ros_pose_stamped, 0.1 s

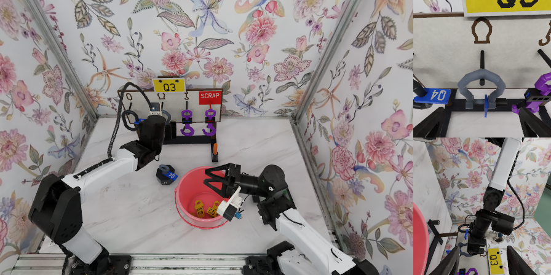R 194 -66 303, 16 99 7, 4 -7 100, 55. L 464 126 261, 94 5 -34, 5 -100 -2, 89. Camera -130 -55 880, 64 0 -77, 0 -100 1
right_pose: {position: {x: 0.1941, y: -0.0657, z: 0.3030}, orientation: {x: 0.070, y: 0.679, z: 0.729, w: 0.040}}
right_gripper: {position: 0.0545}
left_pose: {position: {x: 0.4638, y: 0.1256, z: 0.2607}, orientation: {x: -0.817, y: -0.013, z: -0.576, w: 0.021}}
left_gripper: {position: 0.0894}

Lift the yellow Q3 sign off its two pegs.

right_pose: {position: {x: 0.1938, y: -0.0660, z: 0.3028}, orientation: {x: 0.067, y: 0.680, z: 0.729, w: 0.040}}
right_gripper: {position: 0.0553}
left_gripper: {position: 0.0892}
